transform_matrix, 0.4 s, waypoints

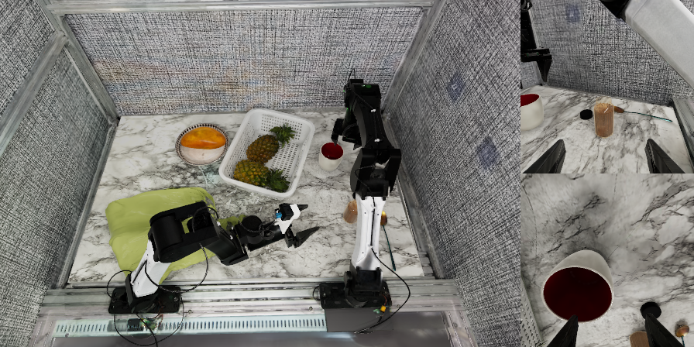R 474 -337 129, 5 -3 -100, -34 -94 1, 59. L 190 -177 148, 33 -94 6, -94 -33 0, 71. Camera -183 -37 961, 55 0 -84, -2 -100 -1
right matrix: 0.940 -0.336 0.055 0.474 -0.334 -0.942 -0.035 -0.337 0.063 0.014 -0.998 0.129; gripper: 0.059
left matrix: -0.020 -0.944 0.328 0.190 0.058 -0.329 -0.943 -0.177 0.998 0.000 0.062 0.148; gripper: 0.071

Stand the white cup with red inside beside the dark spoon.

right matrix: 0.935 -0.353 0.019 0.471 -0.352 -0.934 -0.062 -0.337 0.040 0.052 -0.998 0.123; gripper: 0.060
left matrix: -0.014 -0.944 0.329 0.191 0.029 -0.329 -0.944 -0.171 0.999 -0.003 0.032 0.145; gripper: 0.072
